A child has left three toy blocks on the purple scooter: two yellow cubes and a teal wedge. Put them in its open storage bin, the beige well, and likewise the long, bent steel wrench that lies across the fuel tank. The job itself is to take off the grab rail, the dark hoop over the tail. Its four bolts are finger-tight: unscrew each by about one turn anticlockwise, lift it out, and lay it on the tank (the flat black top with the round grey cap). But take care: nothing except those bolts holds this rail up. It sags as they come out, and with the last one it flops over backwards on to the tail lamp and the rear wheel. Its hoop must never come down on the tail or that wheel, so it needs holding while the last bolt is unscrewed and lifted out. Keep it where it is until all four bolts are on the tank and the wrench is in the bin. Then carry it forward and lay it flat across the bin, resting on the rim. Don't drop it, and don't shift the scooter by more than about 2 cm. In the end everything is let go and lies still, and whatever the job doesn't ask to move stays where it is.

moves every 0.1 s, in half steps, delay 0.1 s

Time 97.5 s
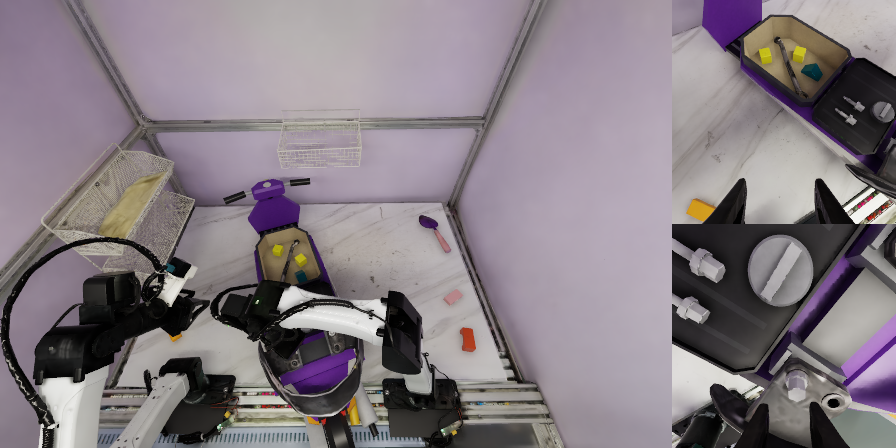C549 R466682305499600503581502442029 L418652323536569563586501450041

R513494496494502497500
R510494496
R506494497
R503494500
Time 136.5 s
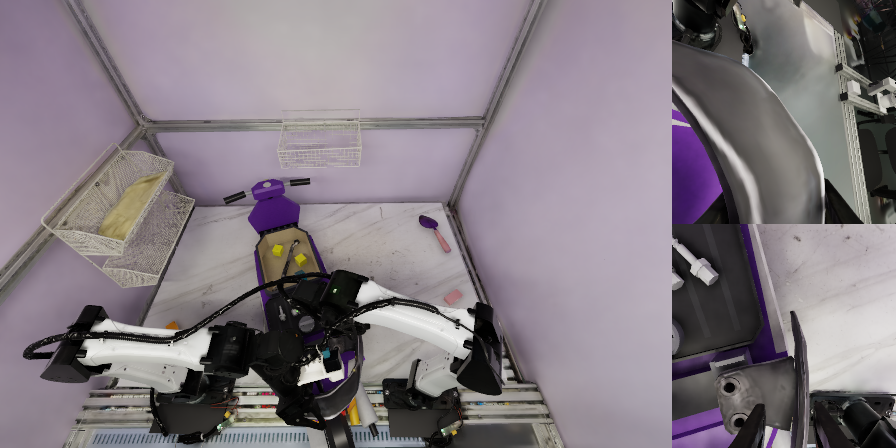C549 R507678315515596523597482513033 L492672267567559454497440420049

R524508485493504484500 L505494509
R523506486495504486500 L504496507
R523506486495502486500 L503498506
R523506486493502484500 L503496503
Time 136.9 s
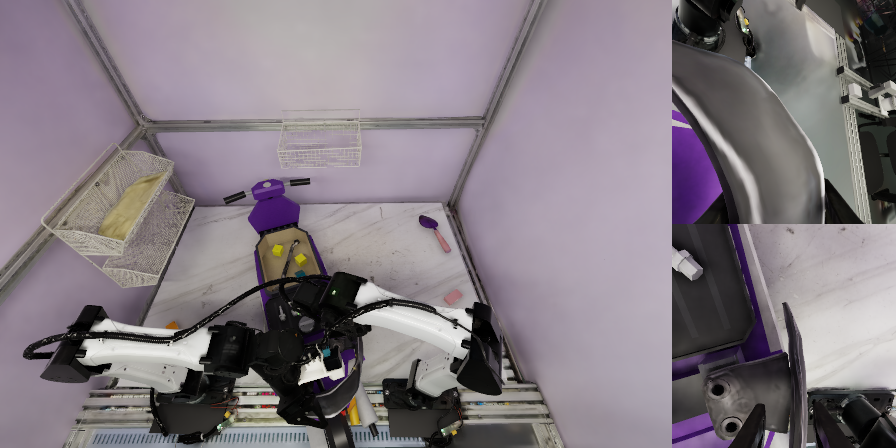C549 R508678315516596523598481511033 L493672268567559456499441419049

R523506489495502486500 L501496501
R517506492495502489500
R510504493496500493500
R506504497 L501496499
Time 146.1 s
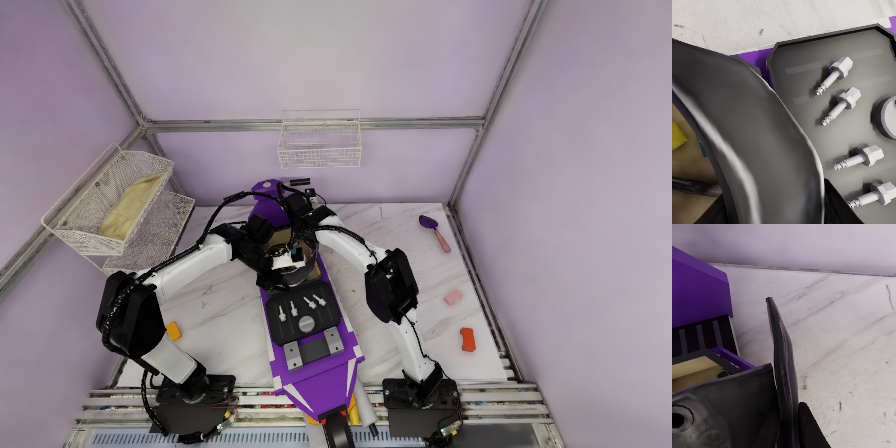C549 R482676399505573568600491503014 L463686351553585494505490401049

R501504499 L502498493
R501504499 L502498493
R501504499 L502498493
R501504499 L502498493
L502498493
L502498493
L502498493
L500498494
R499506501 L503502497
R496512504 L504508499500502497490
R497522503 L504516499
R496530504 L503524500499500499490
R496528507 L503524503
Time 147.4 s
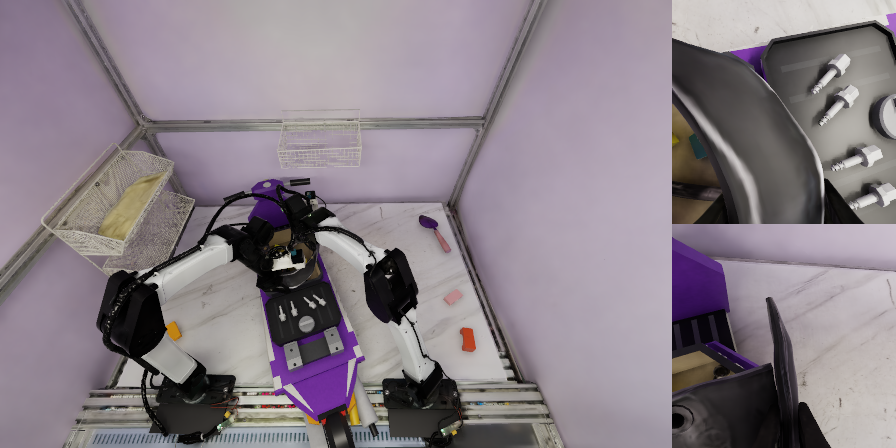C549 R482680398506575566600490502014 L463688349553584492505488401049

R496518510501498501490 L504518507
R497510511 L504512507
R497508511 L503512509503500497490
R497508511 L501510507
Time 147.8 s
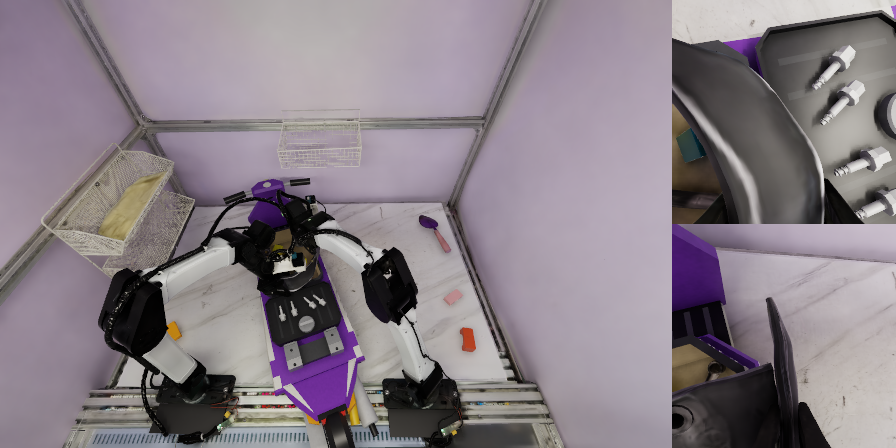C549 R482682397506575566599490502014 L463690349553584491505487401049

R498508510 L501510507
R497504511 L501506507
R497500511 L501502507
R497500511 L501502507
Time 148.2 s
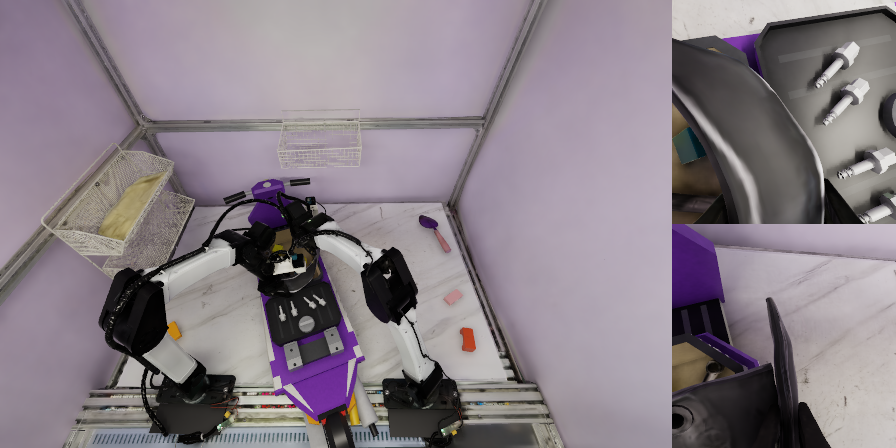C549 R482683397506575566599490502014 L463691349554584491505487401049

R497500511 L501502507
R497500511 L501502507
R497500511 L501502507
R497500511 L501502507
R497500511 L501502507
R497500511 L501500504
R496500510 L501500504
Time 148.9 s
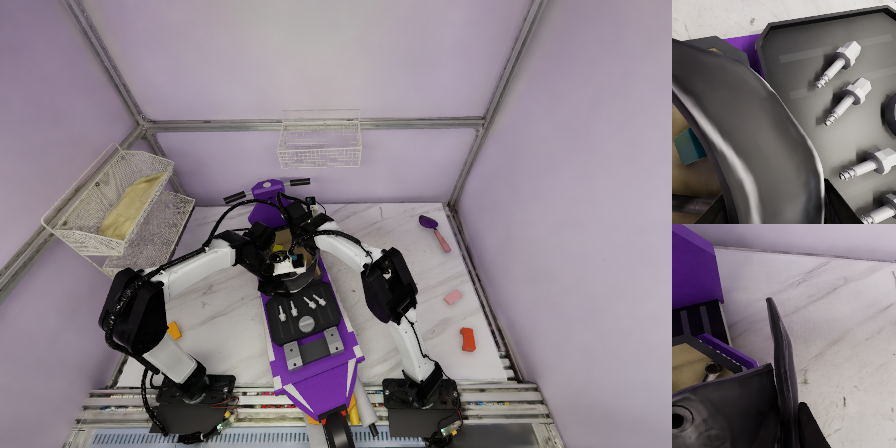C549 R482683397507575566599489502014 L463692349554584492505487401049

R498500504501498501508 L500500503500500500508
R500500500500500500500 L500500500
R500500500500500500517 L500500500500500500517
R500500500500500500516 L500500500500500500516
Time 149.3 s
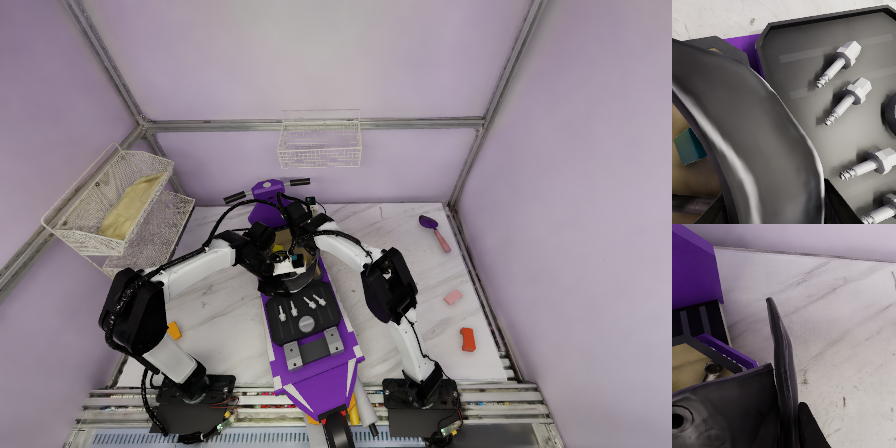C549 R482684398508574566599489501020 L465691350556582493501491400055

R497498500499498501510 L490506493493494507510
R493492498 L474518478480488516500
R493490498498496504500 L470524474474486519500
R493490498498496504500 L471524472474486519500
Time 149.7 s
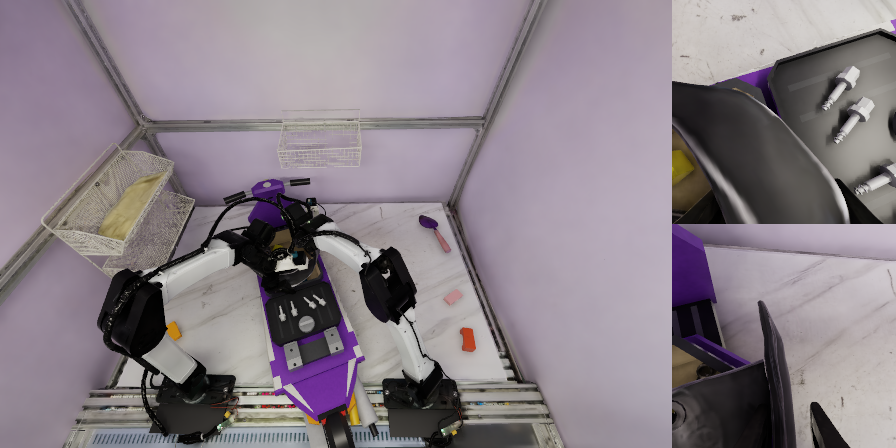C549 R483685398509574566599488500029 L467688353561579497498498400065

R496480484497496503500 L458514465473488521500
R499470467496498501500 L447502459471494522500
R501452452496498501509 L437478463476496518508
R507432441497498500508 L434458471481498515508
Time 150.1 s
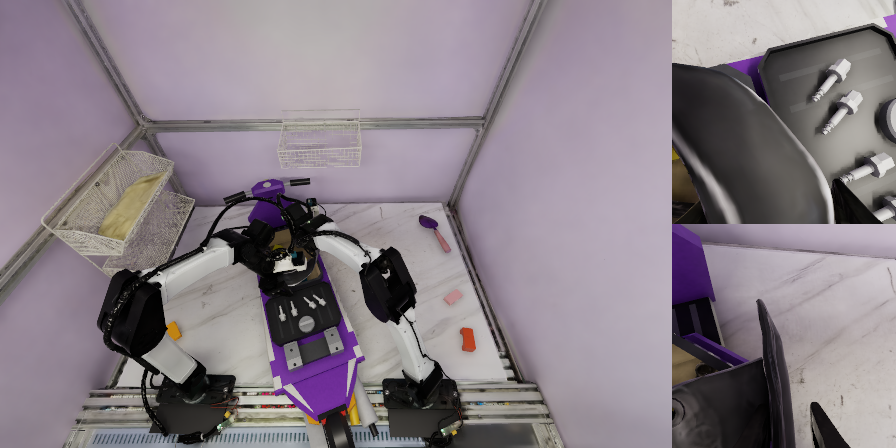C549 R484686396511576565599486499033 L464687350557582492501490401069

R509404431500496503507 L431442480488500511507
R512382428507496507500 L434432480490502510500
R517386442510498510500 L444442484493500507500
R521402455511500509500 L455456488493500504500
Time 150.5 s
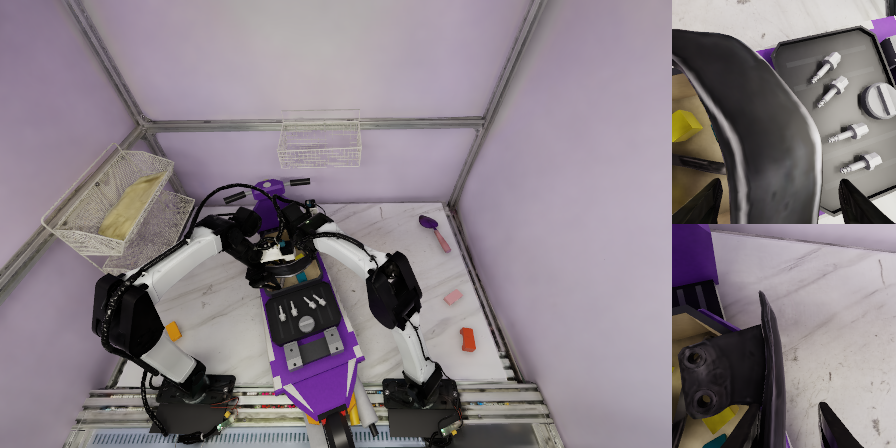C549 R484676387509577563599487502040 L456676353556583495504491400075

R513432473508500506500 L469482479490500504500
R509456483506500503500 L479496475489502505500
R505466487506500503500 L485502473489502505500
R502464490507500504500 L488502476490502504500
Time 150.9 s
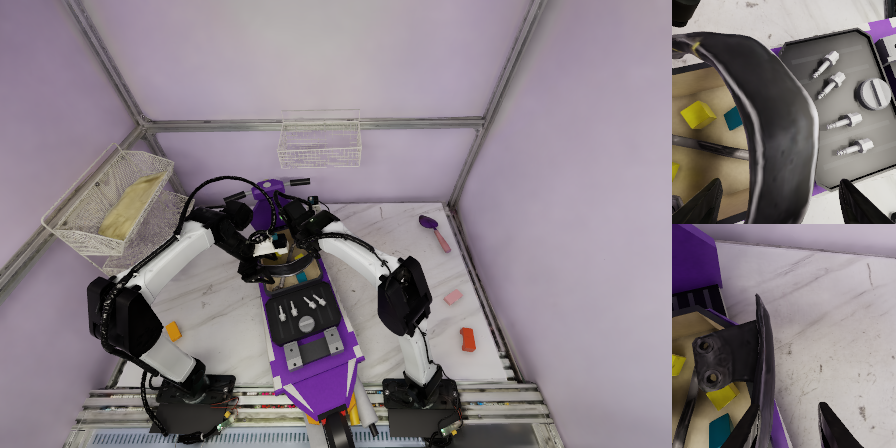C549 R486672385509577564599487501040 L454673354556583495504491400075

R500462492507500504500 L489502477490502504500
R500462492507498504500 L488502478491502503500
R502462493508500506500 L491500481491502503500
R503466497508500506500 L493500487
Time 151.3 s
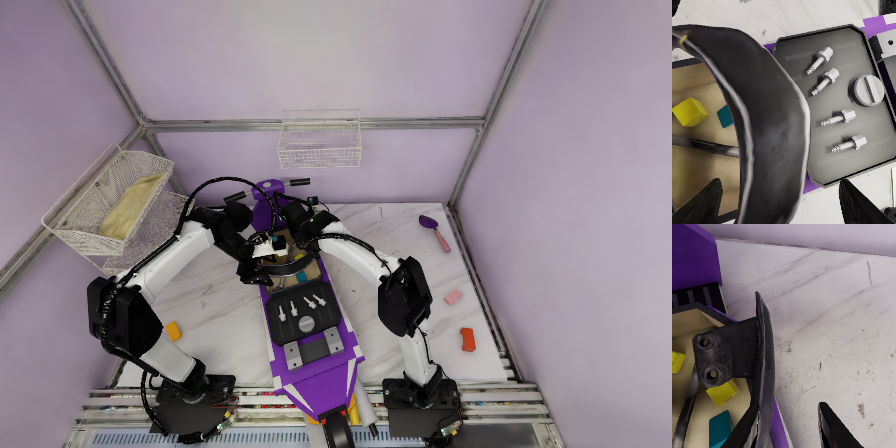C549 R486670384508576564599488502040 L453674352555583492504489401075

R503478500506500503500 L496498493
R500496503
R498508504
R497508503
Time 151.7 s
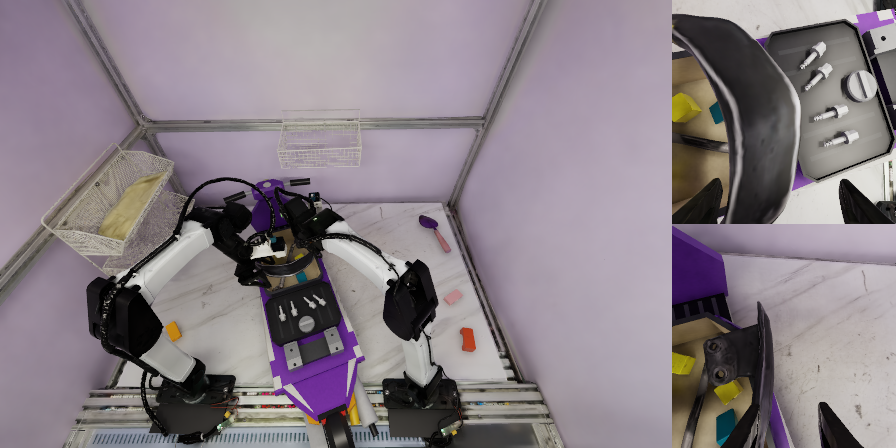C549 R486666383507575566599490501040 L452674351554584491503487401075

R497508503
R497508503
R497508503
R497508503
R497508503
R497508503
R497508503
R499508501
R499506501
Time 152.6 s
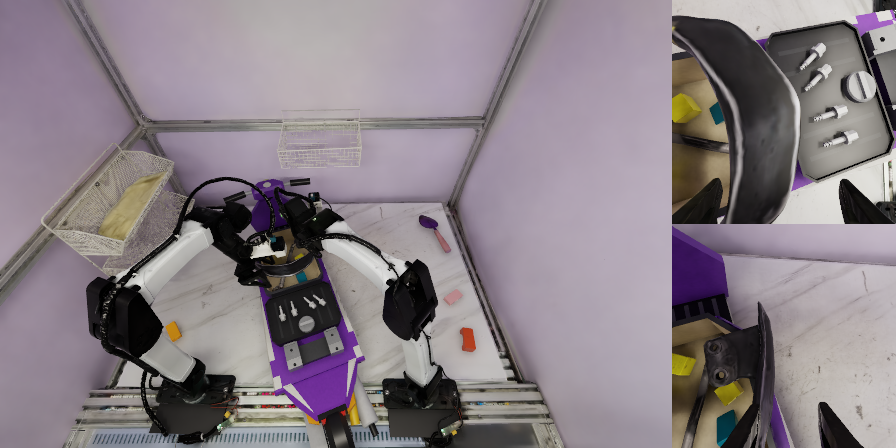C549 R486667384507575566599490501040 L452674351554584491503487401075

hold
hold
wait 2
R510496504500496500500
R520490506500492500500
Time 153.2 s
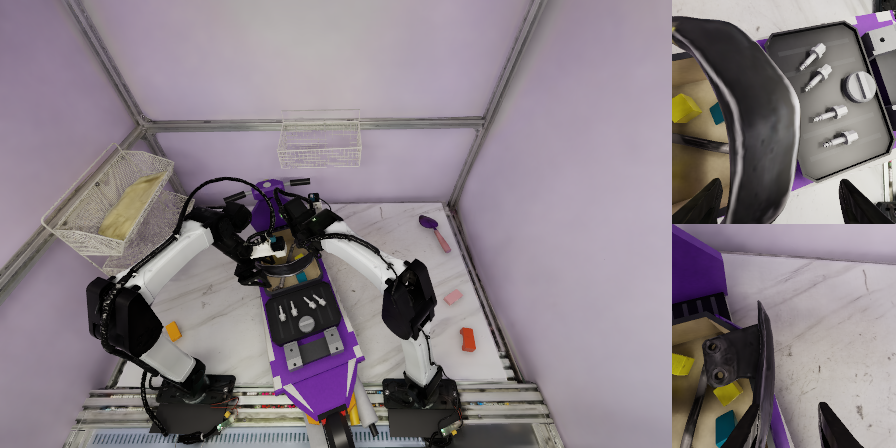C549 R486667384507575566599489502040 L452673351554583491503487401075

R551482510500494500500 L512488486482502484500
R576468513500498503500 L521474472461504468500
R579452513504504507500 L521476491446500460500
R563444509507504510500 L518490510437498460500
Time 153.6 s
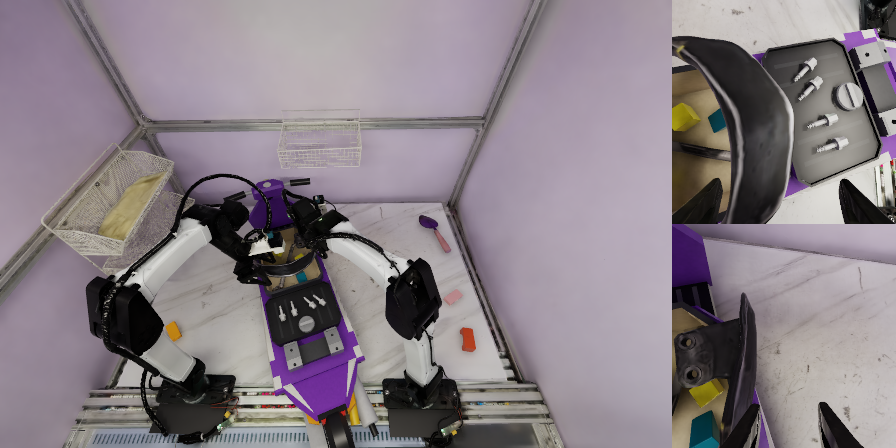C549 R495669386510576564599485502040 L454669351564576484501478402075

R531456501507500510500 L512508522444496470500
R511472495503496509500 L508512517458498479500
R503480494503496509500 L506506497472500488500
R500480494501496510500 L506500489482502492500
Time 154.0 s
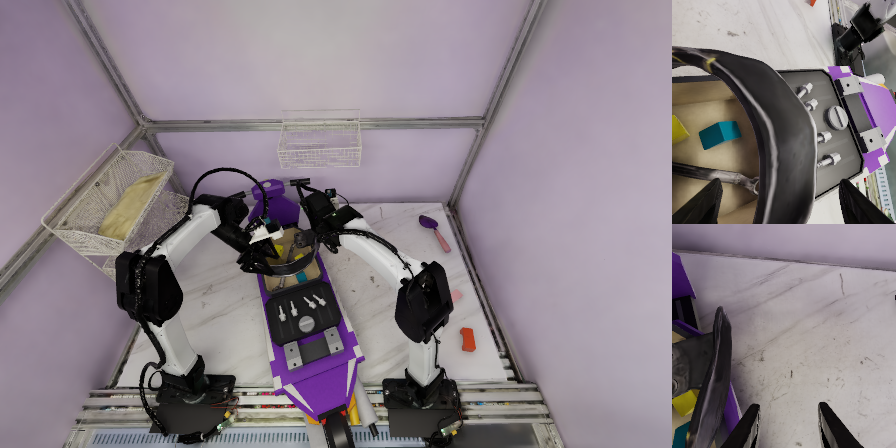C549 R499666387510575565599486501040 L455671357573563473500461408075

R500478494503498509500 L503502483485502495500
R500474494503498509500 L503506486484502498500
R502476496503498509500 L502508487486500500500
R503482497503500506500 L500508489487500501500
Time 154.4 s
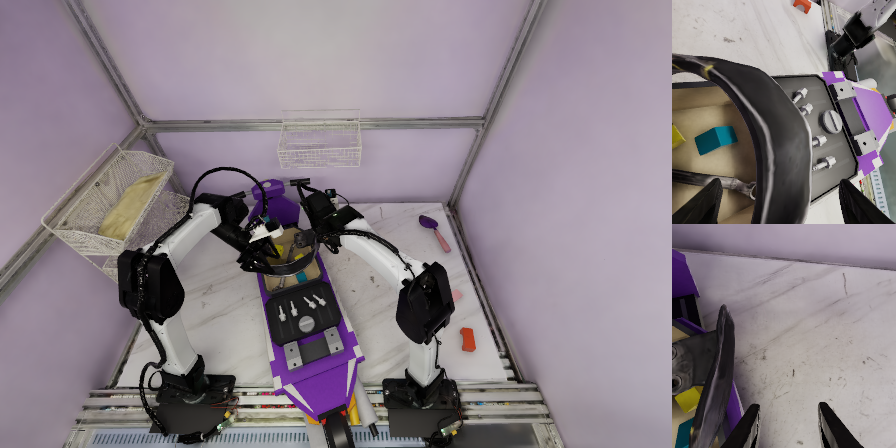C549 R498665386508575566599488502040 L455670356574561472499459409075

R503490500 L502510490489500500500
R503500503 L502510493490500501500
R501504504 L500508494493500501500
R500504503 L499506496
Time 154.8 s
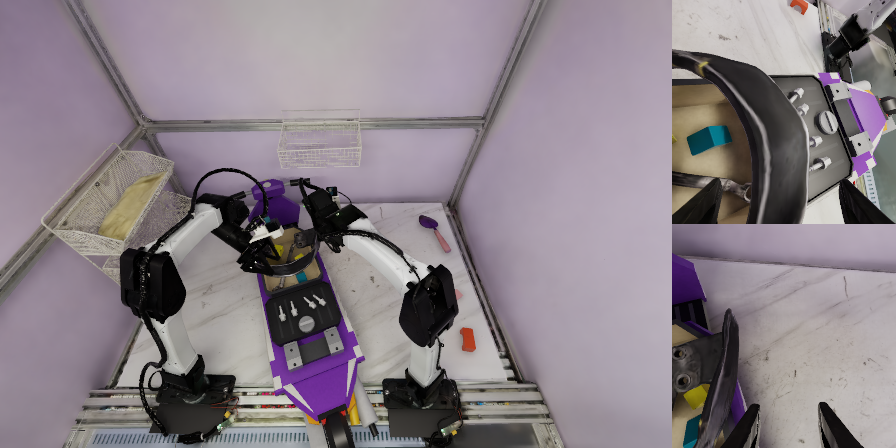C549 R499663386506574566599490502040 L455670356574560469499455411075

R500504503 L500502497
hold
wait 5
L511510503503498500500
L521516508504496499500
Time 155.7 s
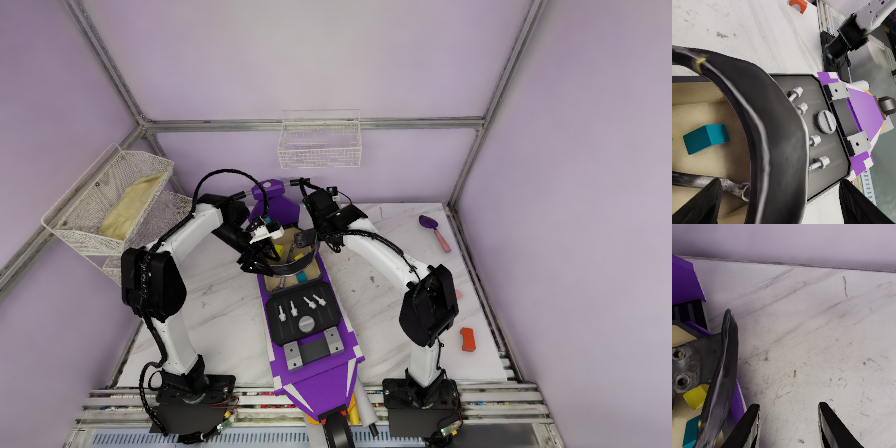C549 R499663386507574566599490502040 L455671355574560469500454411075

L527520502
L533514497506498497500
L530508494507500499500
L527498496509498497500
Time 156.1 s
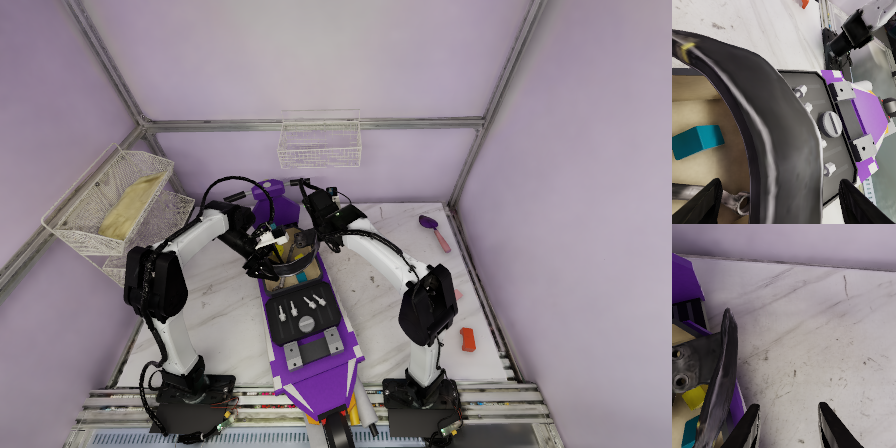C549 R499664386507575566599489502040 L459677354573560466500451413075

L520492498510498496500
L516488496510498496500
L511482500510498496500
L510478502510500496500
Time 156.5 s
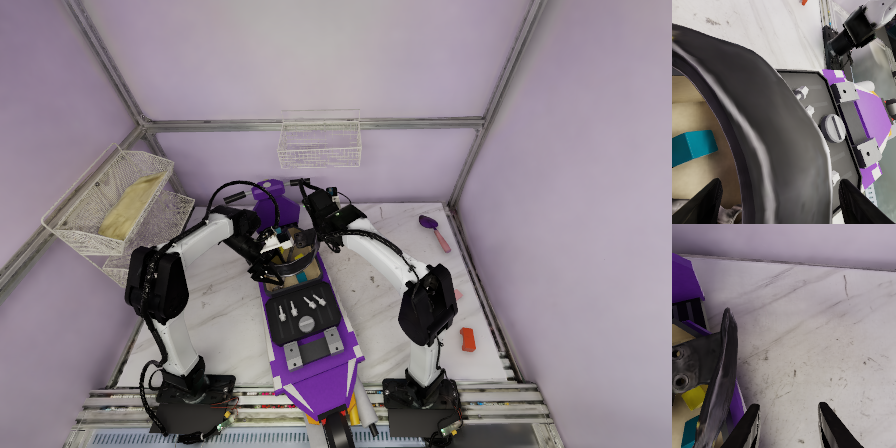C549 R499664386507575566599489502040 L461679352573560466500450413075

L507476504510500496500
L506478503510498496500
L504478504510498496500
L506478503510500496500
L504480502509500497500
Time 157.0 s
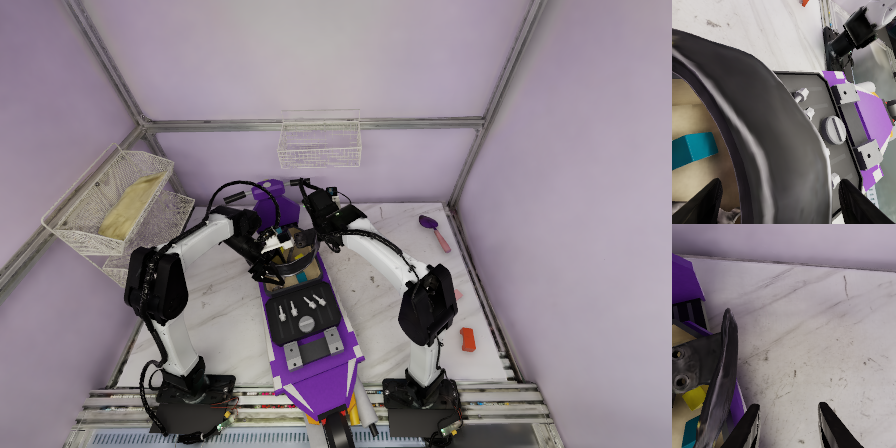C549 R499664386507575566599489502040 L461678352573560467500452412075

L504486502507500499493
L501492504504500499493
L501496504
L500498506
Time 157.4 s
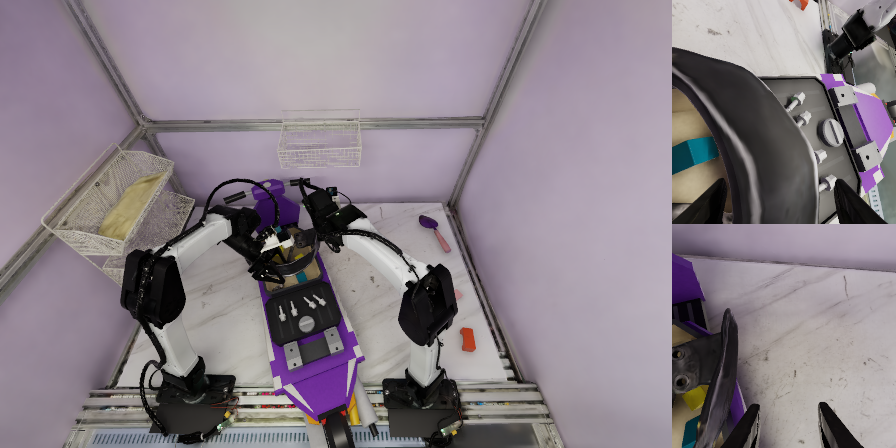C549 R499664386507575566599489502040 L462677352574560468500454411069

L500498506
L500498503
L499502501500500500494
L500502500499500501494
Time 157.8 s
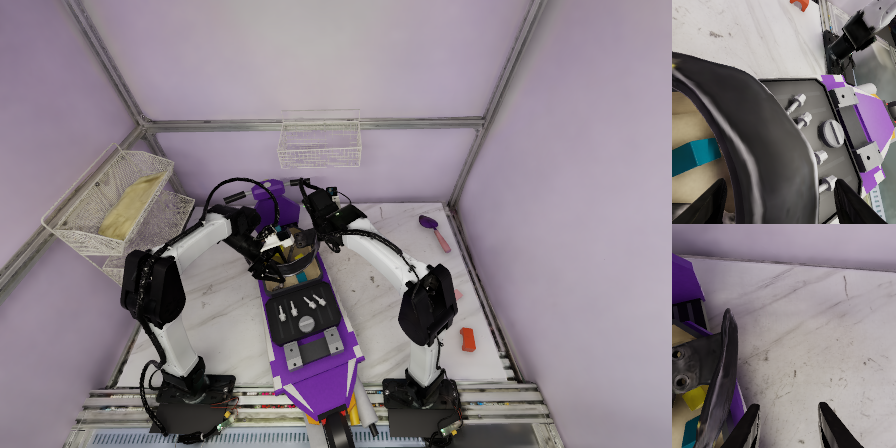C549 R499663386507575566599489502040 L462676353574560469499455411066

hold
hold
hold
hold
L499504499499500501469
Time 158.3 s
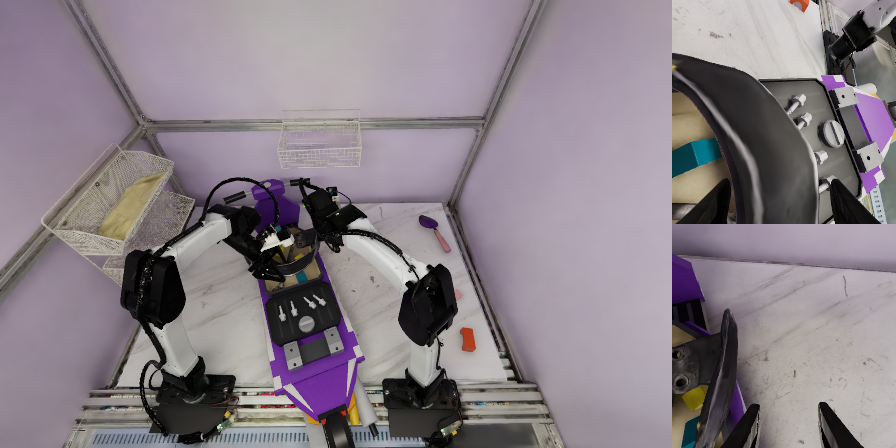C549 R499663386507575566599489502040 L462676353574560469499455411063

L499504499499500501469
L499502499499500501483
L499504499500500500483
L499504499500500500483
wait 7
L501514507513498505490
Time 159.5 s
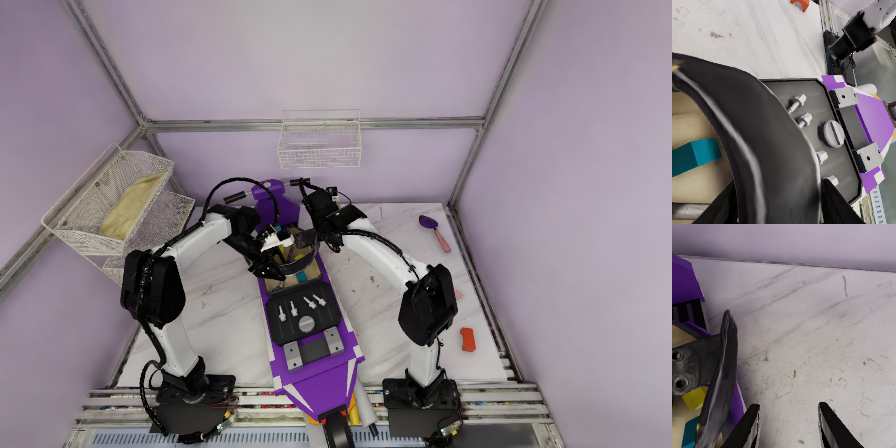C549 R499663386507575566599489502040 L462676353574560469500455411050

L504526518527496508490
L504534516536496512490
L502538514541498517490
L501538510538498517490
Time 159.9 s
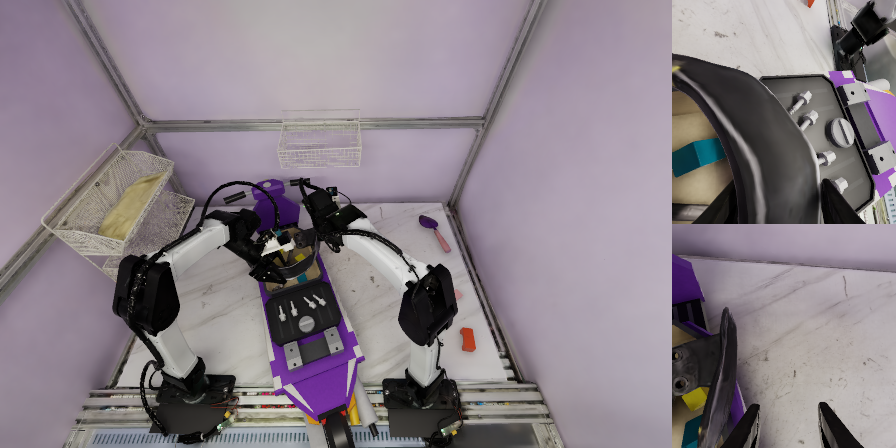C549 R499663386507575566599489502040 L462679351573564476501465406050

L501534510535498516490
L500532511532498516490
L500530514531498515490
L498528516531496515490
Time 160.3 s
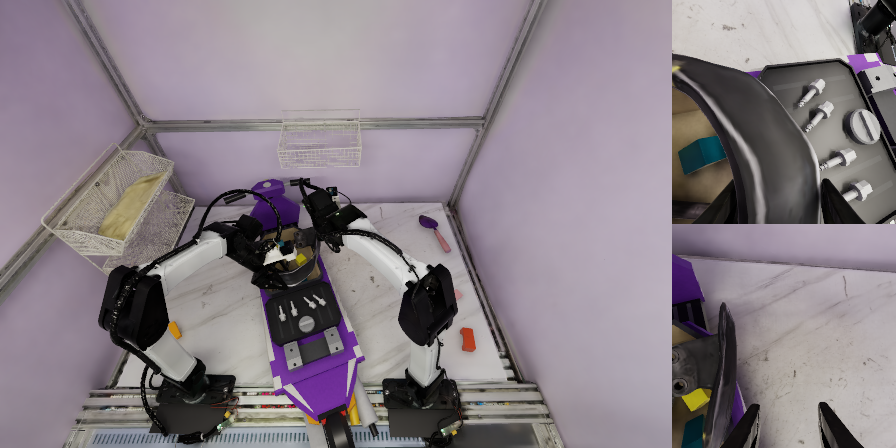C549 R499663386507575566599489502040 L463684350570570485502478403050

L498528516531496515490
L498526516528496515490
L498524513525496515490
L497522508521498513490
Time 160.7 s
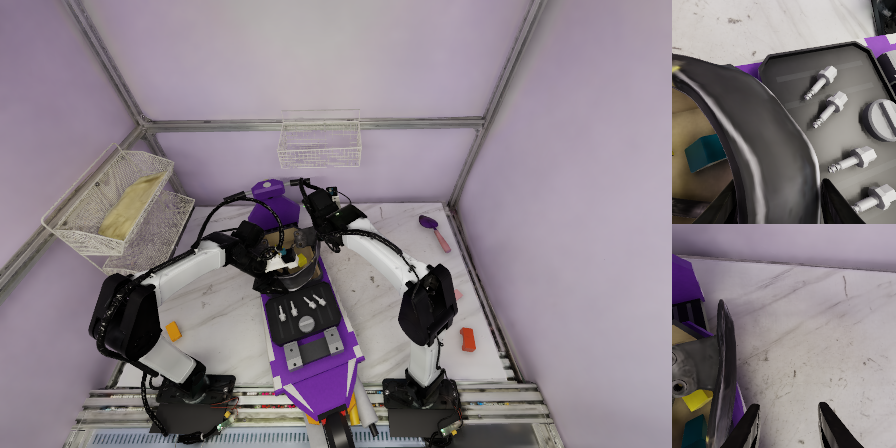C549 R499663386507575566599489502040 L463687349567574493502489401050

L497518506517498512490
L498512507511498512490
L497508508507498510490
L497506508505496509490
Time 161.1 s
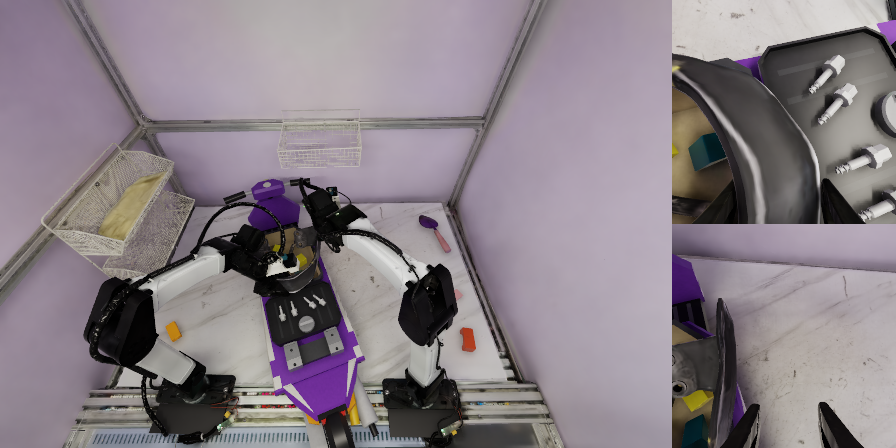C549 R499663386507575566599489502040 L463689349566575497502494400050

L498506507505496509490
L498506507505496509490
L497504508504496507490
L497504508
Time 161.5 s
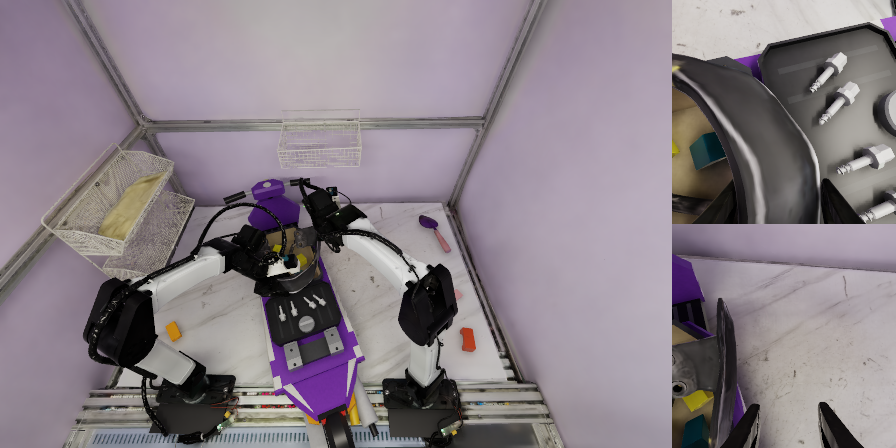C549 R499663386507575566599489502040 L463689349564577498502496400050

L497504508
L498502507
L498504504500498500490
L500506500
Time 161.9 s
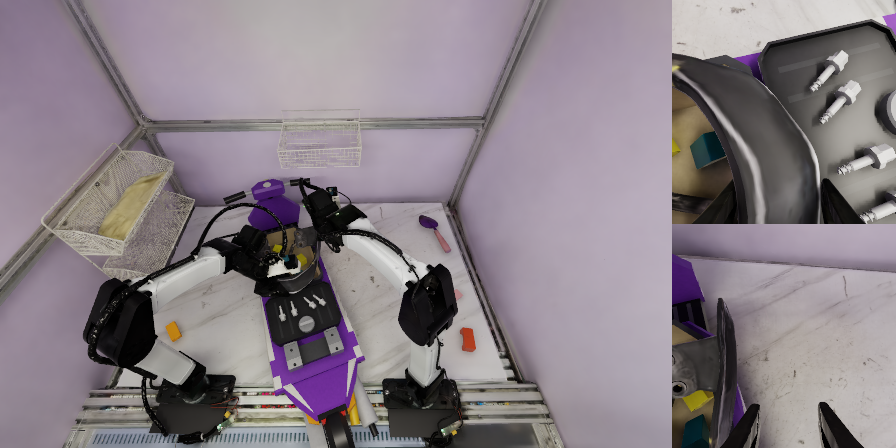C549 R499663386507575566599489502040 L463690349563577498502496400050

L500506500500500500508
L500504500
hold
hold
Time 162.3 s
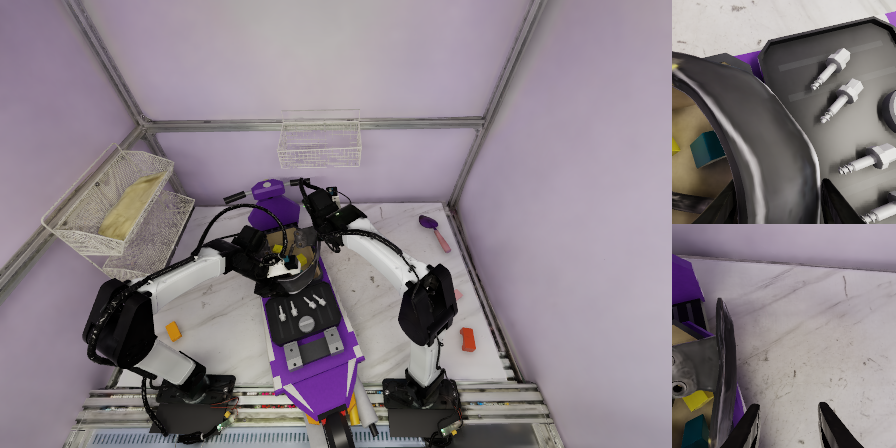C549 R499663386507575566599489502040 L463690349563578499503497400051

hold
L501502501499500499532
L503502500499500499532
L503500500497502497518
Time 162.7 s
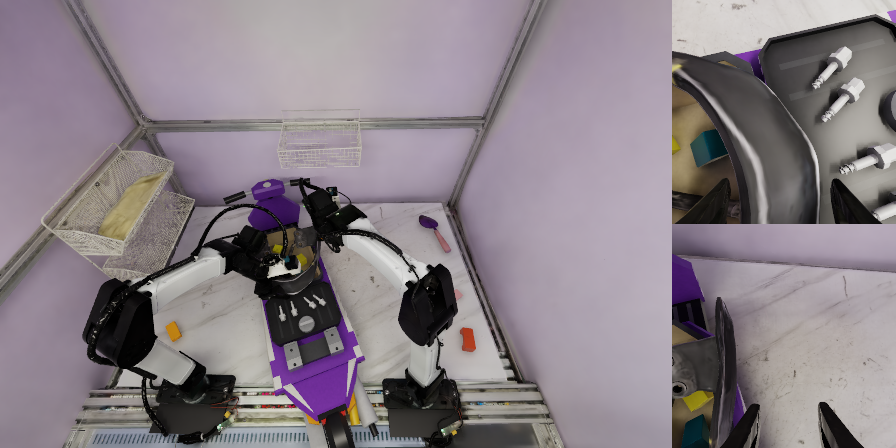C549 R499663386507575566599489502040 L462690349562578499503497400082

hold
hold
L503496500
L504494499
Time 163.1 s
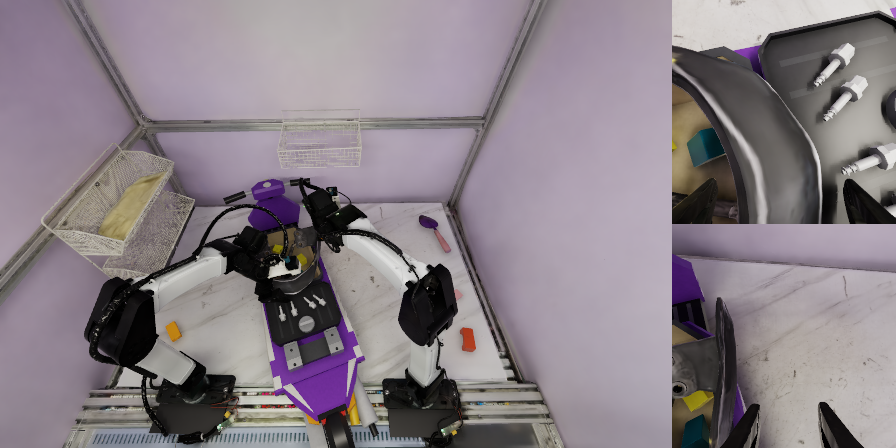C549 R499663386507575566599489502040 L462691349562578498503495400082

L504494499
L504494499
L503494500
L503496500
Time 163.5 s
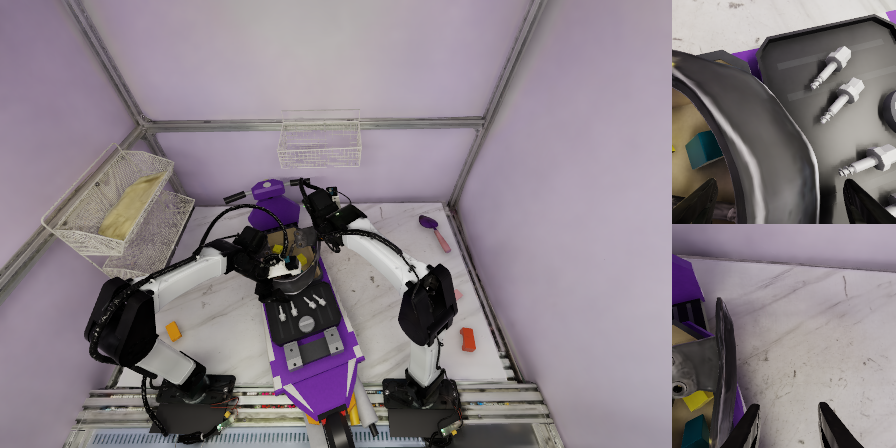C549 R499663386507575566599489502040 L463691349563578497502495400082

hold
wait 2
L500496503
hold
hold
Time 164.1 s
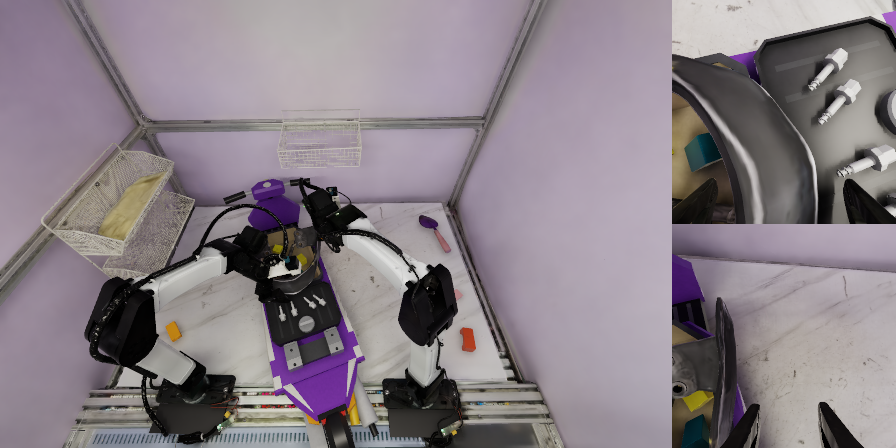C549 R499663386507575566599489502040 L463690349563577497501495400082

hold
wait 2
L492494497
L485486493497502503500
L479474495
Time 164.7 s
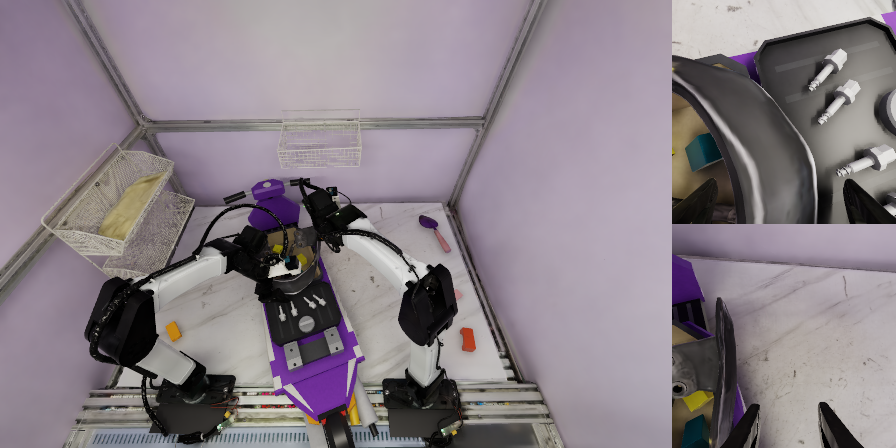C549 R499663386507575566599489502040 L462690349563578496501494400082

L476462498
L470460492497502500500
L468460484493502501500
L459440483
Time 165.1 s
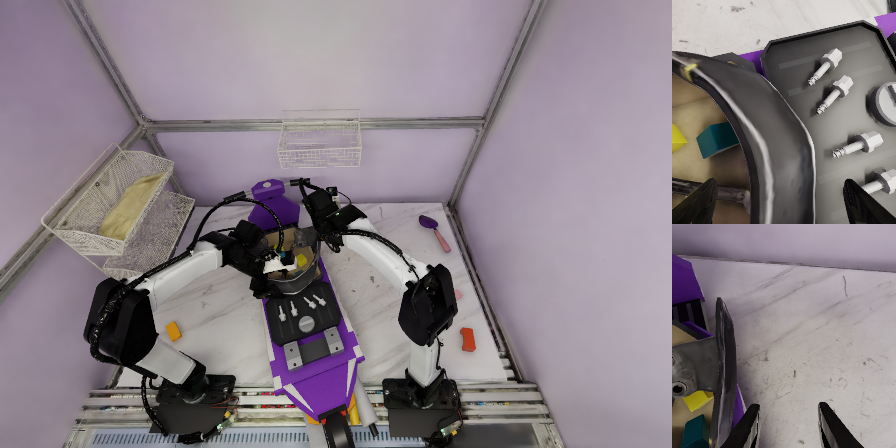C549 R499663386507575566599489502040 L459685350562578495501493400082

L455418485
L459416495503500497500
L466424499507500496500
L479456490
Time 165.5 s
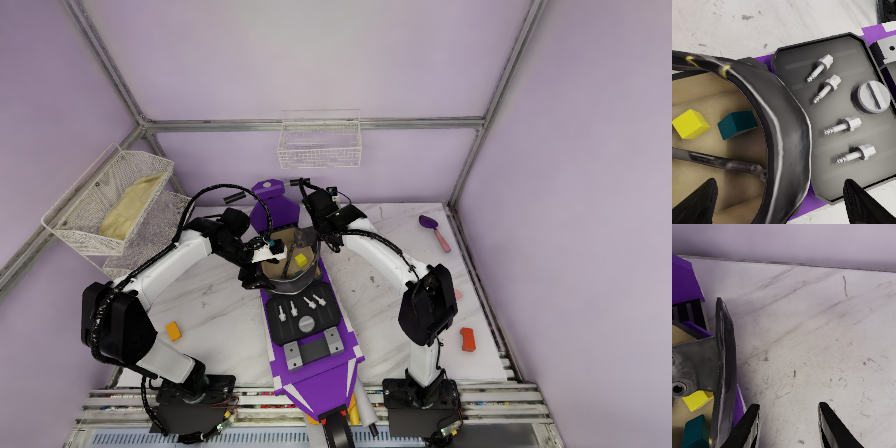C549 R499663386507575566599489502040 L453674352563578497502495400082

L488476487
L495488483
L496490487
L496488490
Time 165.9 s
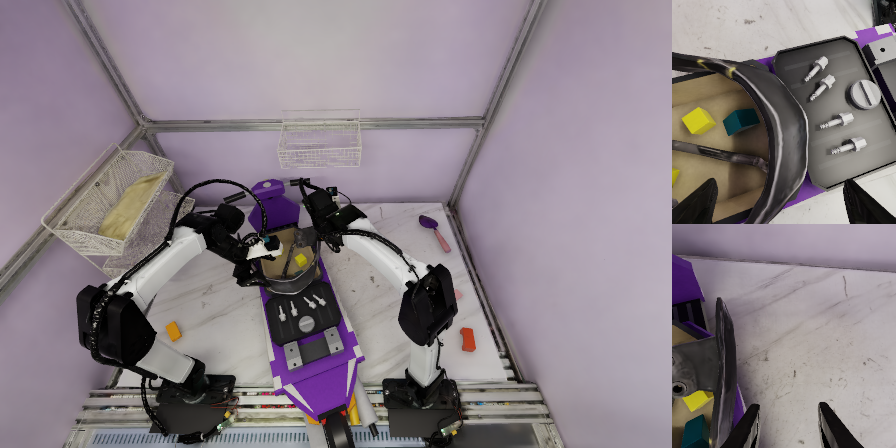C549 R499663386507575566599489502040 L452672352563578497502494400082

L497488491
L497490491
L499494496
hold
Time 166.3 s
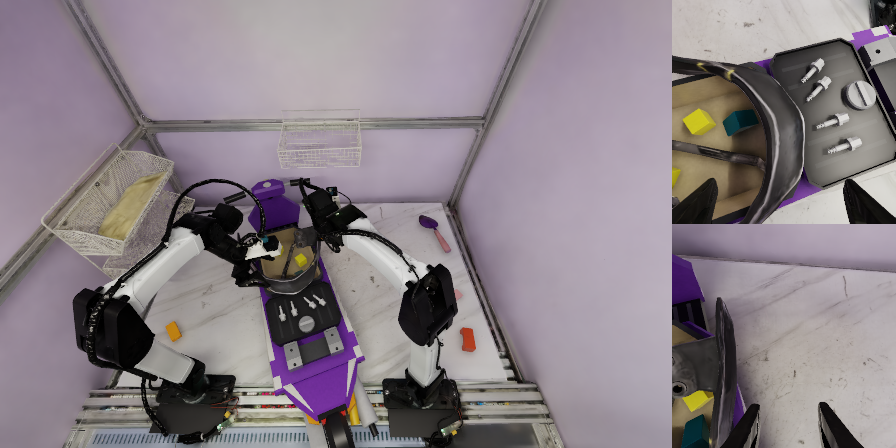C549 R499663386507575566599489502040 L452670351564577498501496400082

hold
L499504499
L499504499
L500504500
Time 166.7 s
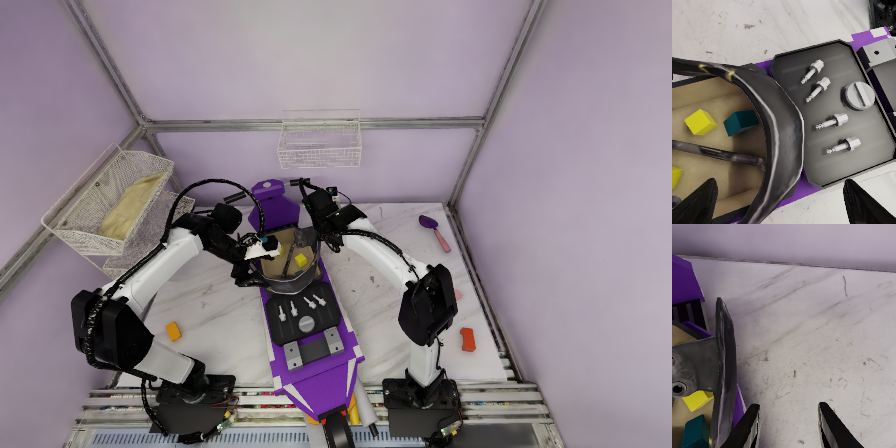C549 R499663386507575566599489502040 L452670351564577498501496400082

L500504500
L500504500
L500504500
hold
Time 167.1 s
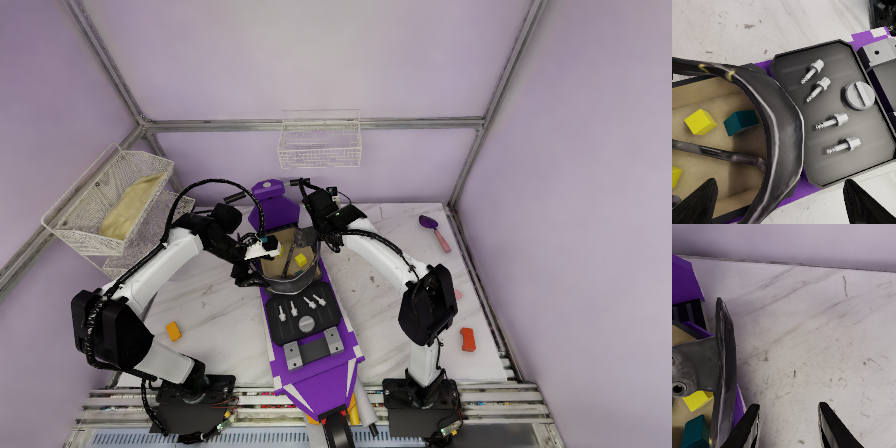C549 R499663386507575566599489502040 L452670351564577498501496400082

hold
hold
hold
hold
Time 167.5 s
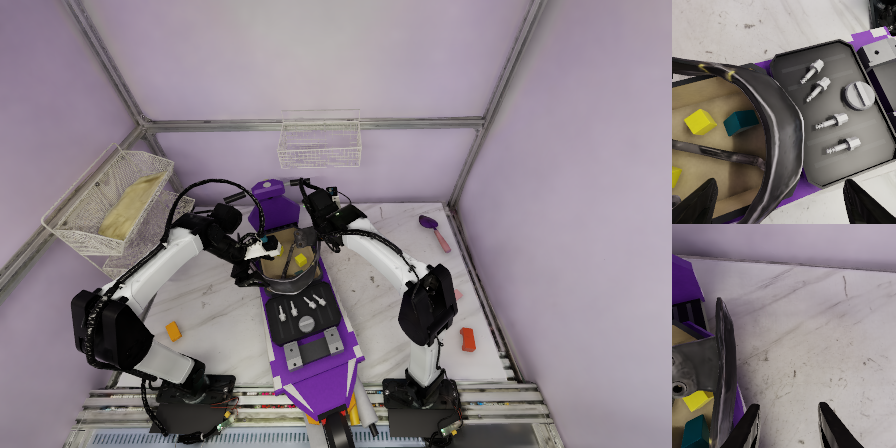C549 R499663386507575566599489502040 L452670351564577498501496400082

hold
hold
hold
hold
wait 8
done
